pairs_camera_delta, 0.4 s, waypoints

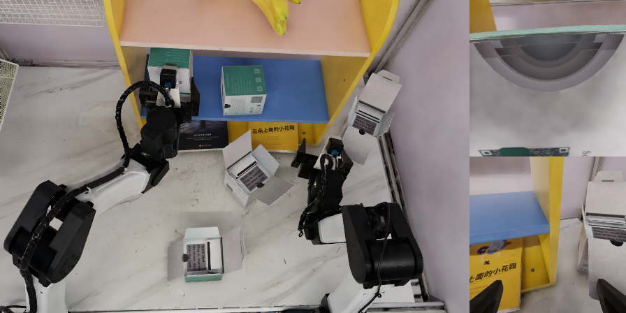R 229 -24 971, 18 -78 59, 97 23 0, 94. L -146 -177 870, 1 -89 45, 99 7 11, 85. Camera 950, 8 -42 -90

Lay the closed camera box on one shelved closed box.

R: position x=+0 y=+0 z=+0 | L: position x=+2 y=-11 z=-22 rotation rx=+4.1 ry=+2.2 rz=-0.7 grip=+9
